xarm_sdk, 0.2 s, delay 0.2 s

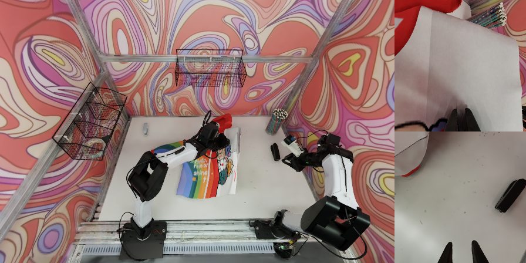R 261 -362 198, 46 33 -82, 57 -82 -2, 19. L 380 -104 185, 43 -77 -48, -13 -58 80, 7. Camera -126 66 878, 64 -1 -77, -1 -100 0
right.set_servo_cartesian([260.7, -361.7, 197.8, -178.9, -34.5, 33.9])
right.set_gripper_position(175)
left.set_servo_cartesian([379.6, -103.8, 185.1, 120.9, -20.4, 17.3])
left.set_gripper_position(69)

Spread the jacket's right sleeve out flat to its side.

right.set_servo_cartesian([260.8, -361.6, 198.0, -178.9, -34.6, 33.9])
right.set_gripper_position(186)
left.set_servo_cartesian([379.6, -155.0, 188.4, 119.5, -20.5, 18.7])
left.set_gripper_position(24)
